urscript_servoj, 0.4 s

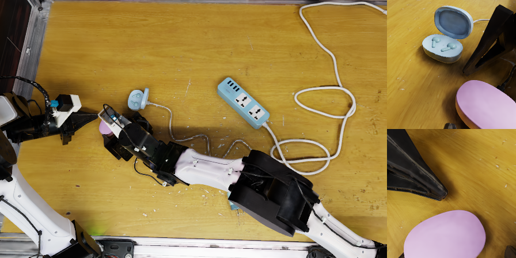R joints 64 148 100 20 11 6, 318 279 16, 55 70 -46, 78 -62 0, 75. L joints 32 125 67 -49 67 110, 342 340 29, 38 -84 -39, -91 -40 -1, 0. Camera 49 59 793, 33 2 -95, 3 -100 -1
servoj([1.1084, 2.5753, 1.7505, 0.3496, 0.1915, 0.1019]) # right
rq_move(54) # right
servoj([0.5550, 2.1849, 1.1750, -0.8594, 1.1675, 1.9199]) # left
rq_move(255) # left

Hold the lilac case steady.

servoj([1.1103, 2.5752, 1.7587, 0.3296, 0.1925, 0.0911]) # right
rq_move(51) # right
servoj([0.5539, 2.1864, 1.1784, -0.8835, 1.1774, 1.9258]) # left
